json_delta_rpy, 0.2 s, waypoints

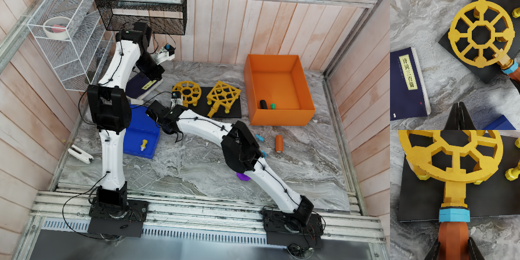R 388 115 44, 69 -16 -70, -2 -98 20, 28. L 491 221 168, 24 -27 -93, -72 -70 1, 0. Camera -186 33 894, 52 3 -85, 7 -100 1

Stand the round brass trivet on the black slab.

{"right": {"position": {"x": -0.9, "y": -0.5, "z": -3.7}, "rotation": {"roll": 0.0, "pitch": 0.8, "yaw": 0.1}, "grip": 0.00}, "left": {"position": {"x": -0.3, "y": -0.1, "z": 0.3}}}
